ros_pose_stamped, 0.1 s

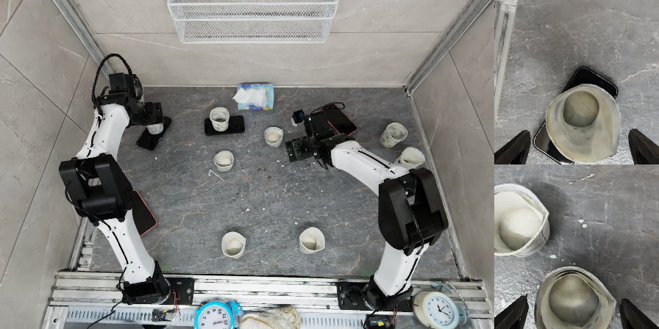R 462 -119 43, 48 20 -85, 37 -93 0, 79. L 536 409 95, 45 8 -89, 19 -98 0, 91. Camera 23 36 842, 42 3 -91, 2 -100 -2
right_pose: {position: {x: 0.4621, y: -0.1187, z: 0.0428}, orientation: {x: -0.945, y: -0.182, z: -0.267, w: 0.053}}
right_gripper: {position: 0.0790}
left_pose: {position: {x: 0.5360, y: 0.4086, z: 0.0951}, orientation: {x: -0.968, y: -0.092, z: -0.234, w: 0.020}}
left_gripper: {position: 0.0907}

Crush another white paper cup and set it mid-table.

right_pose: {position: {x: 0.4644, y: -0.1181, z: 0.0766}, orientation: {x: -0.940, y: -0.181, z: -0.285, w: 0.058}}
right_gripper: {position: 0.0799}
left_pose: {position: {x: 0.5458, y: 0.4076, z: 0.0917}, orientation: {x: -0.966, y: -0.089, z: -0.243, w: 0.020}}
left_gripper: {position: 0.0912}
